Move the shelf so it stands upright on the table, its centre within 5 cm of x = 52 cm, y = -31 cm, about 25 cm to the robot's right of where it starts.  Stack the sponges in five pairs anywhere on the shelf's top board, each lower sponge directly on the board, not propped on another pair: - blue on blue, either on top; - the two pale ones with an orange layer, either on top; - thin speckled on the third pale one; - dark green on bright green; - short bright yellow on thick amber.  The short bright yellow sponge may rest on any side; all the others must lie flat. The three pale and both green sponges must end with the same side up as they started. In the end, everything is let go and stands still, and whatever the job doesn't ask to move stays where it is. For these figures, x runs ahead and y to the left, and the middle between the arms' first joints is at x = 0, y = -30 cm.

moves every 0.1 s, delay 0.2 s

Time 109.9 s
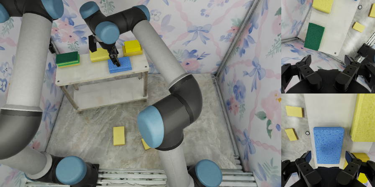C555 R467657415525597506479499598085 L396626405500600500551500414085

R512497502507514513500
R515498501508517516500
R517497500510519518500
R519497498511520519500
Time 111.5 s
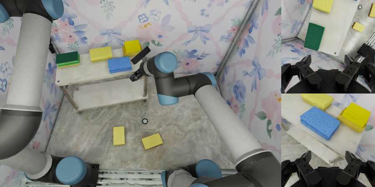C555 R493662398460574555571487570085 L396626405500600500551500414085

R507505481504504509500
R504503488502502505500
R501501494
R500499498
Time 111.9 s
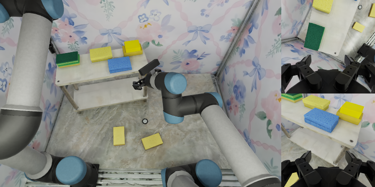C555 R496664390455564562577493564085 L396626405500600500551500414085

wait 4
R501503503501501501500
R504510512501501503500
R509521524502502505500
R515530533503503507500
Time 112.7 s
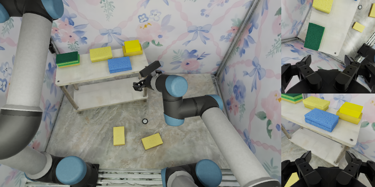C555 R497665390454563563578493563085 L396626405500600500551500414085

R520536535504504507500
R523536532504504507500
R523533526504503507500
R520527518503502506500
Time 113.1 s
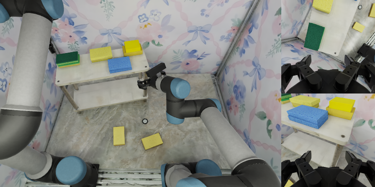C555 R502675401452556568580497560085 L396626405500600500551500414085

R514518510502501504500
R506508504
R502503502
hold
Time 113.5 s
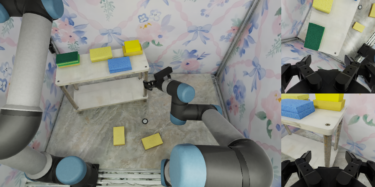C555 R509683407450550571582500558085 L396626405500600500551500414085

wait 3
R497503503
R493505505
R491507508
R492506508
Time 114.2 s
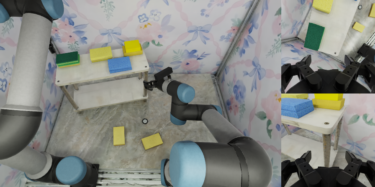C555 R508685408450550571582500558085 L396626405500600500551500414085

R495504506
R495503505500501499490
R495503506500501499490
R495504507500500499490
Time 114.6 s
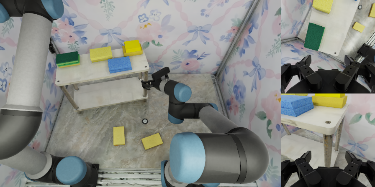C555 R506687410450550571582500558085 L396626405500600500551500414085

R496504506500500500490
R496503505500500500491
R495503505500500500491
R496502505
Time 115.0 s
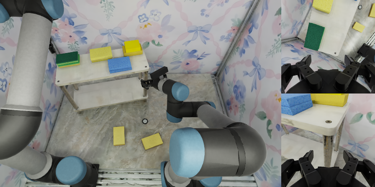C555 R504688412451551571582500557070 L396626405500600500551500414085

R497501503
R498501503500500500489
R498501503500500500489
R498502504500500500490
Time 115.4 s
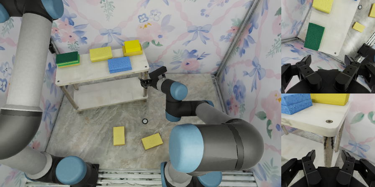C555 R503689413451551571582500557065 L396626405500600500551500414085

R498501504
R497501504
R498501502
R498501502501500500490
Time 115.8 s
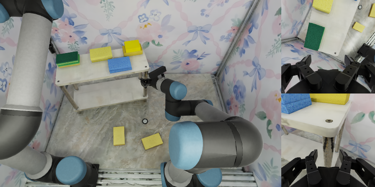C555 R502690415450551571582500558055 L396626405500600500551500414085

R499501502501500500490
R498501503500500500490
R499501502
R499501502500501500465
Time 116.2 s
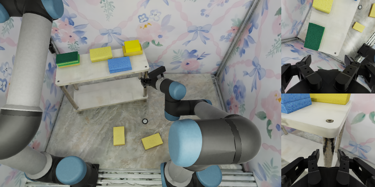C555 R502690415450550571582499558045 L396626405500600500551500414085

R499501501500501500465
R499501501500500500466
R499500501500500500480
R500500500500500500485
